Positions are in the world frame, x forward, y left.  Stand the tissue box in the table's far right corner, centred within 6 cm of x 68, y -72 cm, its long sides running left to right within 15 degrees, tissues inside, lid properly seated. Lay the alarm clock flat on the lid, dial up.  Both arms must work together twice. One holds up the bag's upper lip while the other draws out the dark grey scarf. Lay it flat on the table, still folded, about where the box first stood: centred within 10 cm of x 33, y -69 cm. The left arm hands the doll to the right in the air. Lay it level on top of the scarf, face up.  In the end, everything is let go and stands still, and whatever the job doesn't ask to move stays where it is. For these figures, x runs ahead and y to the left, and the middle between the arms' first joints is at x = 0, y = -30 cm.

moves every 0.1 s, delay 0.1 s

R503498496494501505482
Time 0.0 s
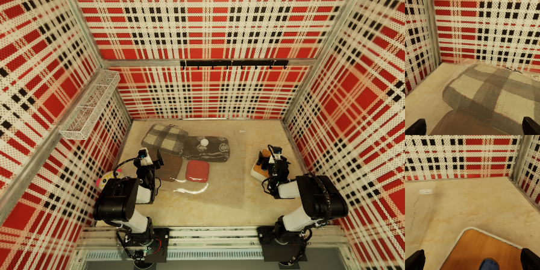C551 R592698374513523597599499487092 L428689370479509597597493522092

R505497493487501509482
R507493491483502513490
R508494491480502516500
R506507486474502518500
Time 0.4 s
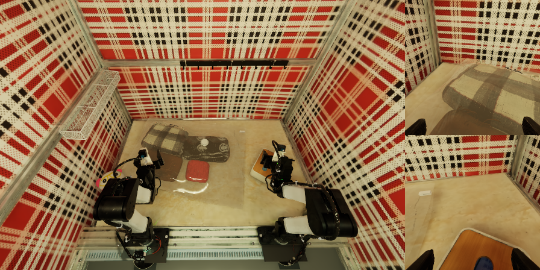C551 R594692373513529595599505485074 L428689370479509597597493522092

R504517482470501519500
R503518479470501519500
R502515479471501519500
R501512478472501519500
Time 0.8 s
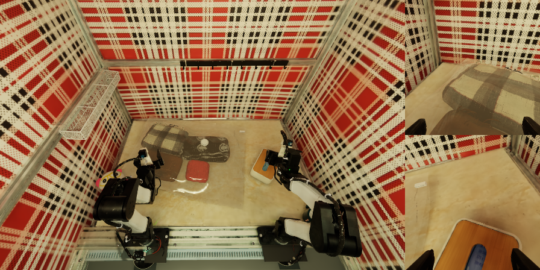C551 R598692370508554583596517479074 L428689370479509597597493522092

R500509478474501520500
R500509478474501520500
R500512478473501520500
R499513477473501520500
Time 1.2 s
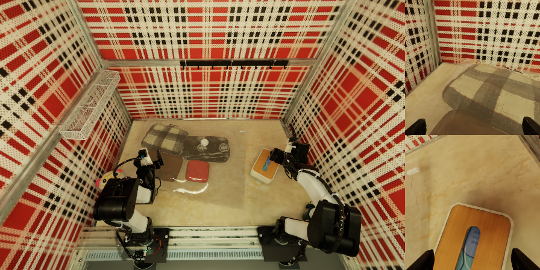C551 R601691367500572569592527471074 L428689370479509597597493522092

R498512477474501520500
R497511476474501520500
R497510477475501520500
R497508478476501519500
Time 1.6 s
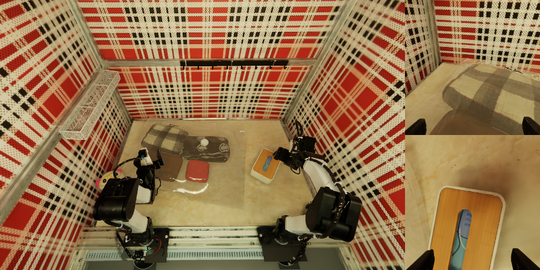C551 R603693364490584554586534463074 L428689370479509597597493522092

R496507478479500517500
R495505480482499515500
R494504481483499514500
R495503483484499514500
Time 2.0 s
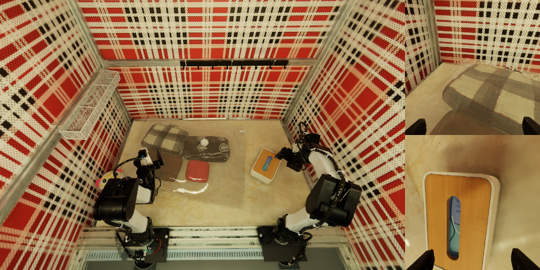C551 R605695360479590538580538453074 L428689370479509597597493522092

R496502484484499514500
R495501485488499511500
R493499487491498508500
R492498490495498506500
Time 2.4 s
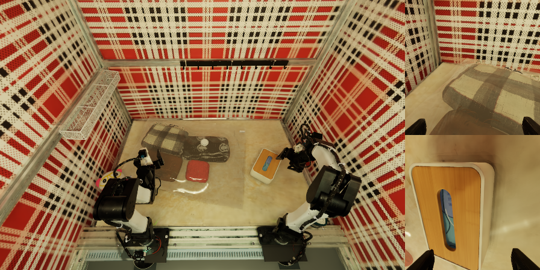C551 R606696358472592527576539448074 L428689370479509597597493522092

R493497493497498505500
R495498495497499504500
R496498496498499504500
R497498497498499503500
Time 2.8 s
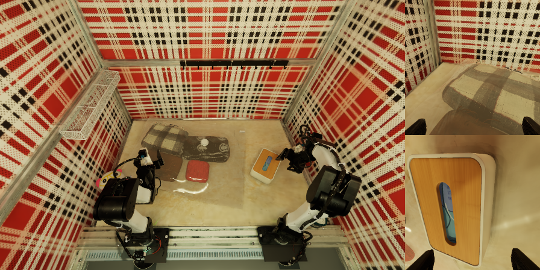C551 R605696357469592525576539448074 L428689370479509597597493522092

R498499498
R498499498
hold
hold
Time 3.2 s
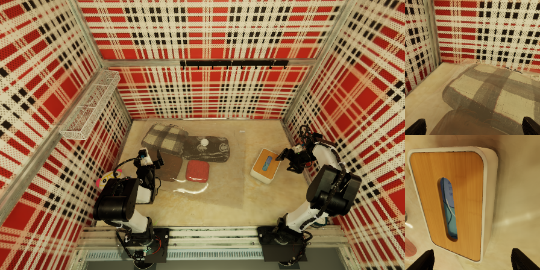C551 R604695356467591523575540448074 L428689370479509597597493522092

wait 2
R497510503
R494519505
R491527506
R489533506499500500500
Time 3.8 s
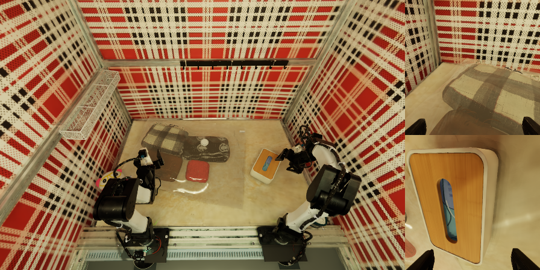C551 R604698357467591524576541449074 L428689370479509597597493522092

R491525505
R493521506
R494519506
R492520504
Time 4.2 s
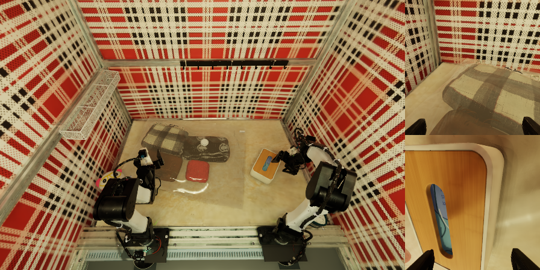C551 R602703358467591523576541449074 L428689370479509597597493522092

R493518501
R494515501
R495514501
R494515501
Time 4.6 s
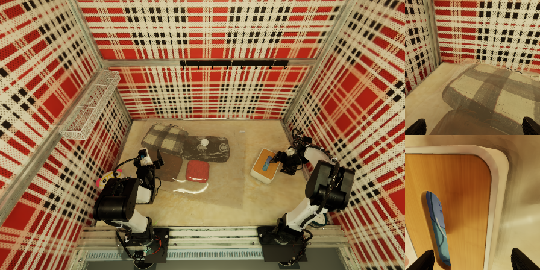C551 R601707359467591524576541449074 L428689370479509597597493522092

R493516500
R493516499
R493515499
R494512498
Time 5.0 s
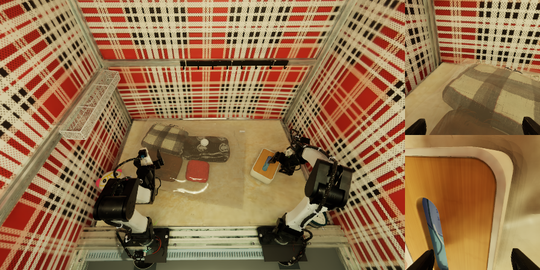C551 R600710360467591524576541449074 L428689370479509597597493522092

R496510498
R496508497
R496508497
R496508496
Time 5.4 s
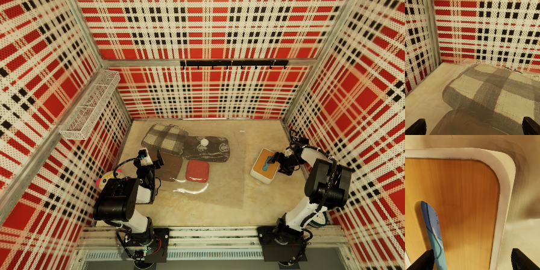C551 R600710361467591524576541449074 L428689370479509597597493522092

R496508496
R497507496
R499504498
hold
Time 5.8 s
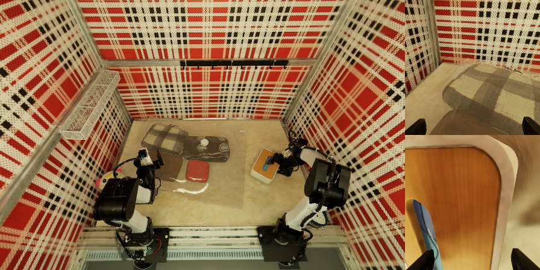C551 R598712359466591523575541448074 L428689370479509597597493522092

hold
hold
hold
hold
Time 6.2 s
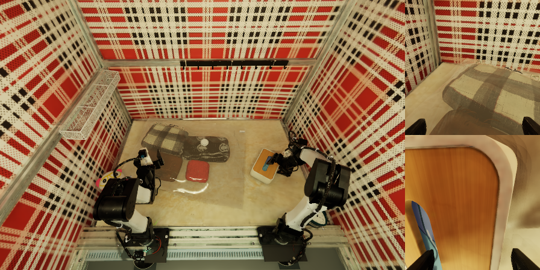C551 R599712360467591523575540448074 L428689370479509597597493522092

R500500499500499500460
R500500499500499500460
R500500499500500500460
R500500499500499500460
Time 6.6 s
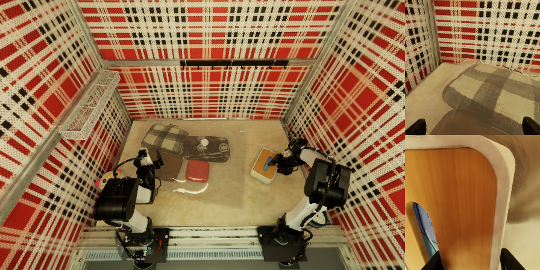C551 R599712360467591523575540448053 L428689370479509597597493522092

R500501499499499500460
R500500499499500500460
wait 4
R502488508
R504476516500502500490
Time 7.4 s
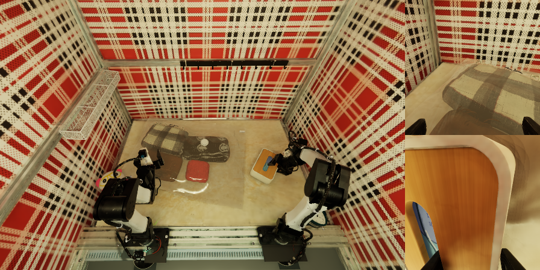C551 R599712360467592523575540448053 L428689370479509597597493522092

R507469527501506500490
R508464536503511501490
R507468544505516502490
R506475547505520503490
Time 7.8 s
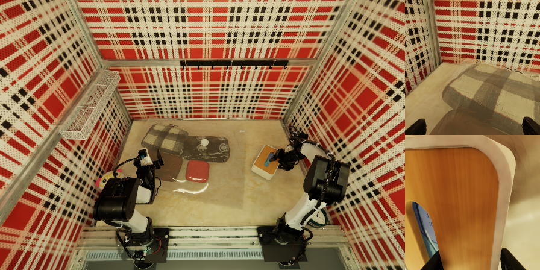C551 R601706367470593523572537441053 L428689370479509597597493522092

R506481548505523503490
R507483551505525503490
R509481556507525502490
R510478560509526501490
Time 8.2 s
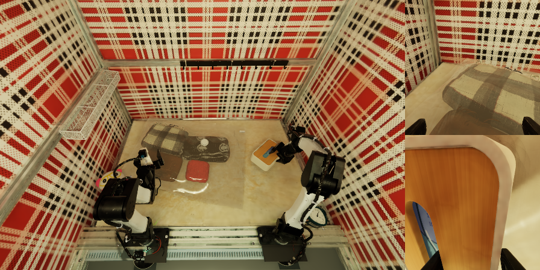C551 R602707376474593525558536427053 L428689370479509597597493522092

R511478561510525500490
R511478560511525500490
R512480561511523500490
R512480561511523500490
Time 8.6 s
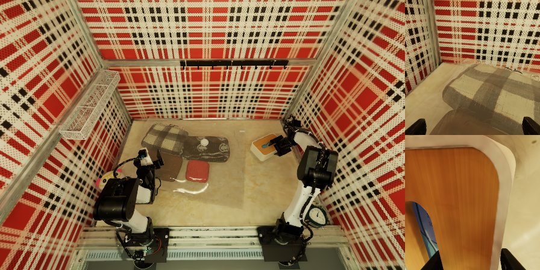C551 R604708391482593531538535415053 L428689370479509597597493522092

R513480562511522499490
R513479562511521499490
R512479561512521499490
R512479559511520499490
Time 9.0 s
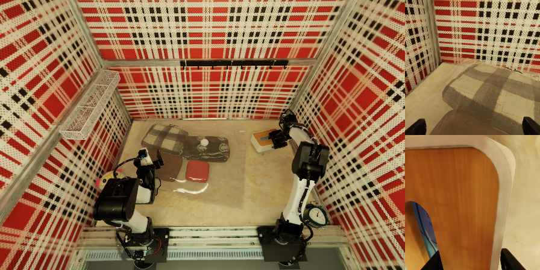C551 R606710405488593534523536410053 L428689370479509597597493522092

R512480555510520499490
R512480551510518498490
R510479541509516498490
R509481533508512499490
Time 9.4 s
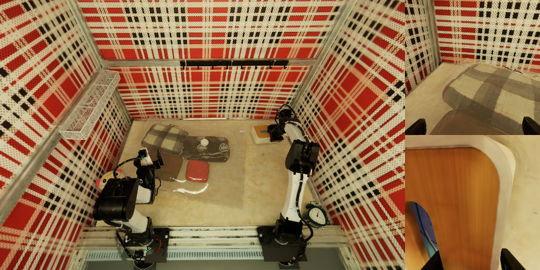C551 R608712420496592539505539408053 L428689370479509597597493522092

R509483528508508499490
R508485525508505499490
R507485521507503499490
R506487519507502499490
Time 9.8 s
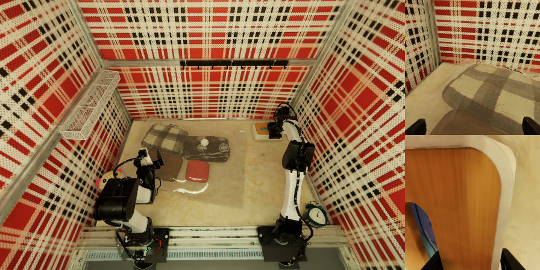C551 R609712424499592539500539408053 L428689370479509597597493522092

R506490518507501499490
R506492518507501498490
R506494519507501498490
R507496520507501498490
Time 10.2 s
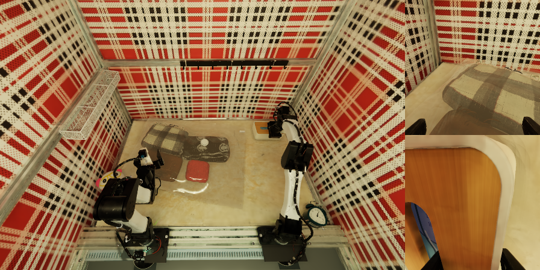C551 R609712426499592540499540408053 L428689370479509597597493522092

R506497518506501499490
R506497515506501499490
R505497513505500499490
R505497511505500499490
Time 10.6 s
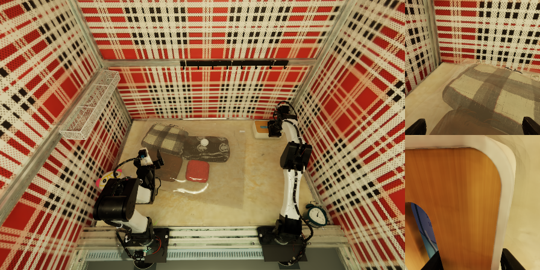C551 R609712427499591541499541409053 L428689370479509597597493522092

R505497511505500499490
R505497511505500499490
R505497511505500499490
R504497511505500499490
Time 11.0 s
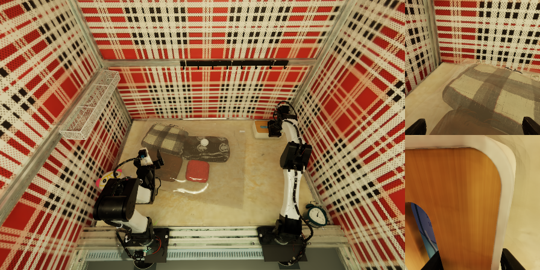C551 R609712428499591541499541409053 L428689370479509597597493522092

R503497508504500499490
R501498505
R501498503
R501498502
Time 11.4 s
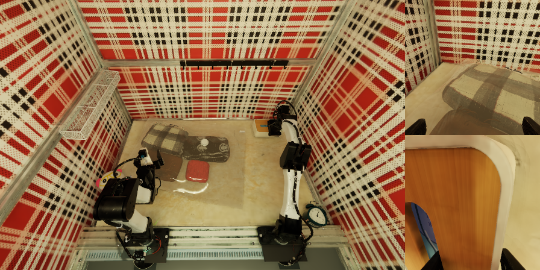C551 R610712430499590544499544410053 L428689370479509597597493522092

R501498501
hold
R501498500501500499539
R500498500501500499540
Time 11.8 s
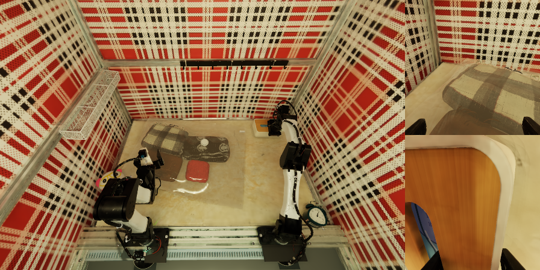C551 R610712430500589545499545411056 L428689370479509597597493522092

R500499499500500499532
R499501492497500500500
R500501491496500500500
R500501491496500500500
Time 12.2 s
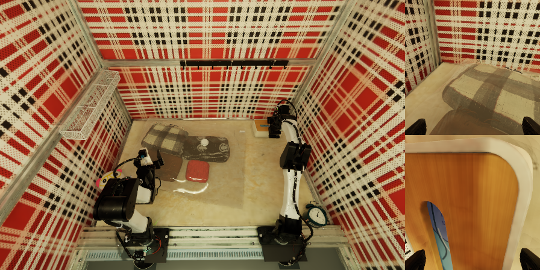C551 R610712432500588548499548412091 L428689370479509597597493522092

R499499493497500500500
R499498494
R499497496
R500483500502500499500
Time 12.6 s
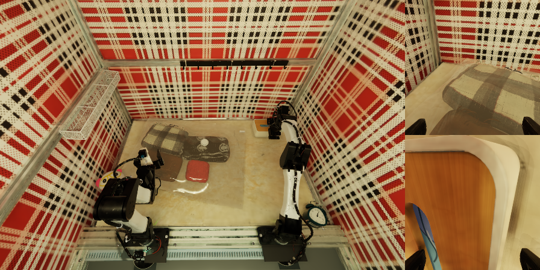C551 R610714430500590544499544410091 L428689370479509597597493522092

R501467504506500499500
R502454507509500498500
R502443510512500498500
R502442501513498497500
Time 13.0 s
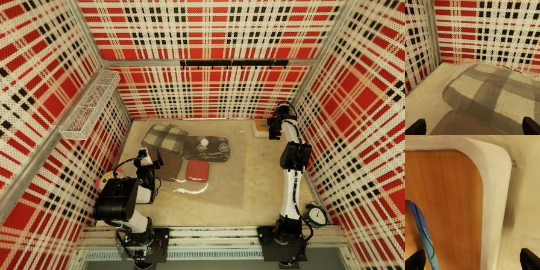C551 R610709430500589545499545411091 L428689370479509597597493522092

R502447491513496495500
R501458478511494494500
R504464477512493493500
R506472477512493493500
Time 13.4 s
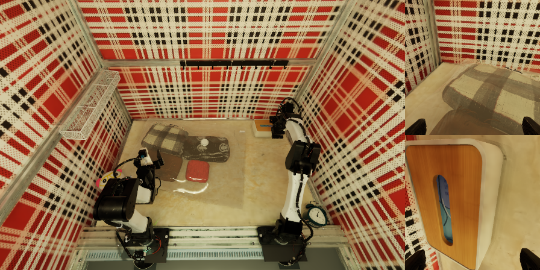C551 R609699422501587549504549413091 L428689370479509597597493522092

R508477476511492493500
R508480475510491491500
R507480474509491490500
R506482474508490490500
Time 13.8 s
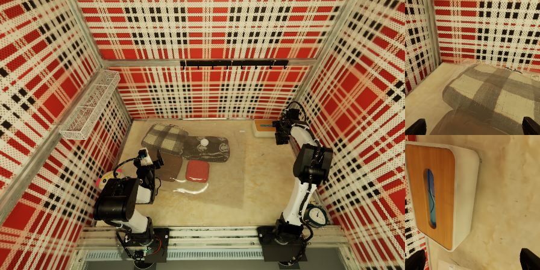C551 R610696407503586552515551415091 L428689370479509597597493522092

R507483473507490489500
R509486472506491489500
R510489470506491489500
R510490470505491489500
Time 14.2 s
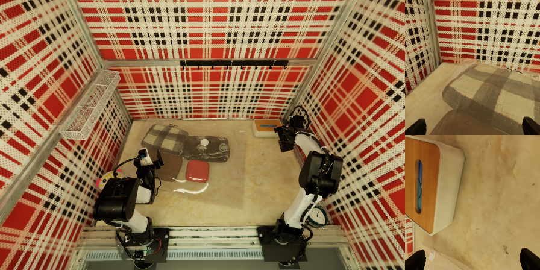C551 R611695396505585553525550417091 L428689370479509597597493522092

R509490469505491488500
R509489470505491488500
R508490469505490488500
R509491470505490488500
